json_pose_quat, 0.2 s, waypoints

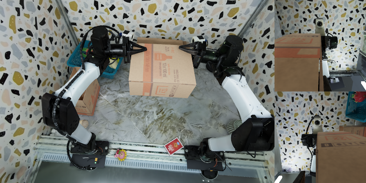R 341 -119 399, 23 97 -1, -1 -1 -100, 41. L 341 42 402, 9 -100 0, -1 0 100, 2. Camera -146 49 859, 52 2 -86, 5 -100 1
{"right": {"position": [0.341, -0.119, 0.399], "rotation": [0.699, -0.706, 0.083, -0.078], "gripper": 0.041}, "left": {"position": [0.341, 0.042, 0.402], "rotation": [0.706, 0.706, 0.032, 0.035], "gripper": 0.002}}

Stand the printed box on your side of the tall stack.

{"right": {"position": [0.338, -0.113, 0.404], "rotation": [0.701, -0.704, 0.081, -0.080], "gripper": 0.035}, "left": {"rotation": [0.704, 0.709, 0.031, 0.036], "gripper": 0.000}}
